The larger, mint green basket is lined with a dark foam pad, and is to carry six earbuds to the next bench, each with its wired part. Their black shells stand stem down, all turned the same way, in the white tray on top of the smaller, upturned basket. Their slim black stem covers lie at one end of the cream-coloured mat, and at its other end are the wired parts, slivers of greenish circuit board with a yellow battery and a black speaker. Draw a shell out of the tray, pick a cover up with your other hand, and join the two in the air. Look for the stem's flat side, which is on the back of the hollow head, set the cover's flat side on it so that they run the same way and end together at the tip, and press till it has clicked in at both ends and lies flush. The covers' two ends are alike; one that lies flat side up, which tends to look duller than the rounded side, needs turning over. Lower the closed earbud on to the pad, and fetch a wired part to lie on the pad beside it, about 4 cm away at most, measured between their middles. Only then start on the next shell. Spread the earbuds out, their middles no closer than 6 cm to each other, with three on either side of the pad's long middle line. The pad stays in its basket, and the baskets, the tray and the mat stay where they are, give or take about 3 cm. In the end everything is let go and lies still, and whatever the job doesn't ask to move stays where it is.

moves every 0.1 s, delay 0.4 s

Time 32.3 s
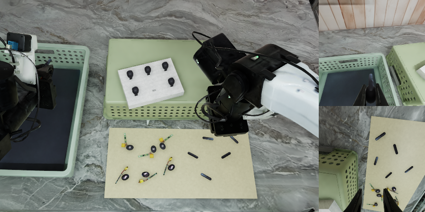C564 R539653314500600509511509401033 L446636339514545588599496486014

L466554498481489502490
L469551497481489502490
L477542493483492501490
L482541489484492501490
L484541487484493501490
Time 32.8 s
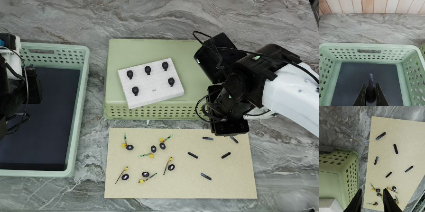C564 R539652314500600510511510401033 L432649345500556583600497502014

L484545485483492501490
L484544484482492501490
L486538482483493501490
L489536481484494501490
L491537479484494501490
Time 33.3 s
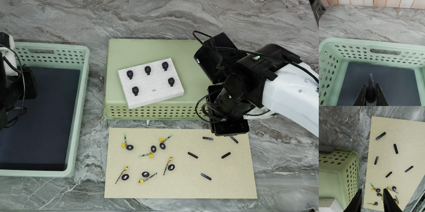C564 R539652314500600510511510401033 L425657350494559580599497510014

L492540478484495501490
L493542477483495501490
L493541476483495501490
L493541474483495502490
L494538474483496502490
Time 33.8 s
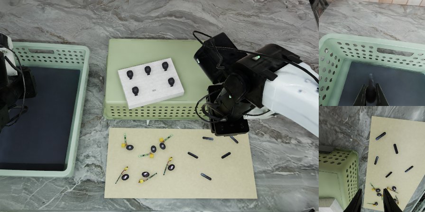C564 R539652314500600510511510401033 L423660351491560580599496514014

L494537473482496502490
L494537472482497501490
L494538471481497501490
L494538471481497501490
L496536472482497501490
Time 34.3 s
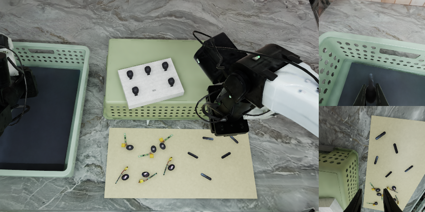C564 R539652314500600510511510401033 L422661353490559580599496516014

L497533473483498501490
L498528475485499501490
L498524479487499501490
L499518483489500501490
L500513488492500500490
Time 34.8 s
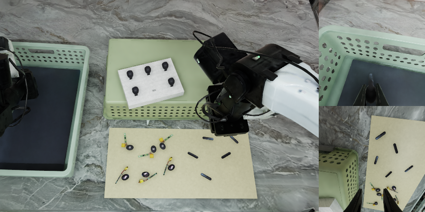C564 R539652314500600510511510401033 L421665351487562577598497518014

L500509491494500500490
L500505495497500500490
L501502498
hold
hold
